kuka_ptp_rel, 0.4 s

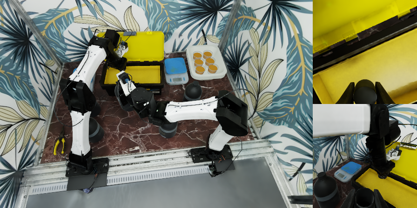R joints 67 90 57 31 36 -2, 276 89 295, 85 52 -4, 52 -85 5, 25. L joints -21 130 134 -72 3 8, 486 114 166, 31 -18 -93, -49 -87 0, 29. Camera -181 -28 852, 51 -4 -86, -10 -99 -2

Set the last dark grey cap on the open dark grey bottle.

R: PTP_REL {A1 0.70, A2 9.13, A3 3.05, A4 5.88, A5 -0.91, A6 0.02}
R: GRIP(4.4)
L: PTP_REL {A1 0.57, A2 -3.06, A3 -3.57, A4 0.86, A5 -0.29, A6 -0.72}
L: GRIP(14.1)
